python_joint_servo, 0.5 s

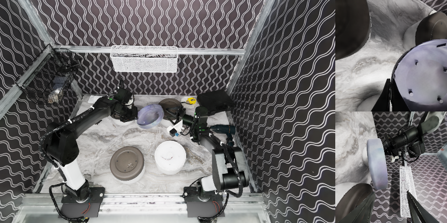R joints 6 81 39 34 -56 -98, 350 -124 238, 46 89 -7, 0 8 100, 64. L joints -28 105 90 -48 10 -37, 380 67 154, 30 -36 -88, 5 -92 39, 3. Camera -153 -94 885, 62 -3 -78, -1 -100 3
right.servo_j([0.113, 1.410, 0.683, 0.597, -0.972, -1.712])
right.gripper.move(0.064)
left.servo_j([-0.496, 1.831, 1.568, -0.843, 0.179, -0.639])
left.gripper.move(0.003)

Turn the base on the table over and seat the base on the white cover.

right.servo_j([0.115, 1.411, 0.691, 0.640, -1.000, -1.711])
left.servo_j([-0.489, 1.840, 1.603, -0.808, 0.207, -0.651])
left.gripper.move(0.000)
